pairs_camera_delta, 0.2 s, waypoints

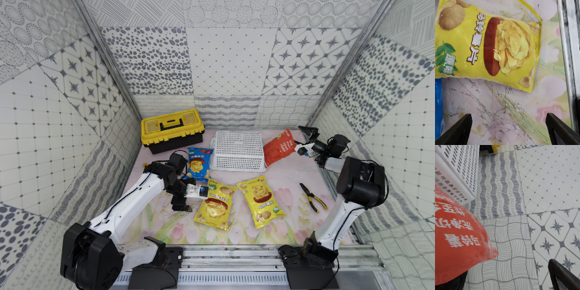R 423 -54 826, -70 -55 47, 8 -70 -71, 91. L -109 236 668, 39 63 67, -14 77 -63, 86. Camera 799, 0 -63 -78

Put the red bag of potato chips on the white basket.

R: position x=-6 y=-8 z=-17 rotation rx=+1.5 ry=-0.2 rz=-1.2 grip=+1 | L: position x=+0 y=+0 z=+0 rotation rx=-0.1 ry=+0.1 rz=+0.0 grip=+1
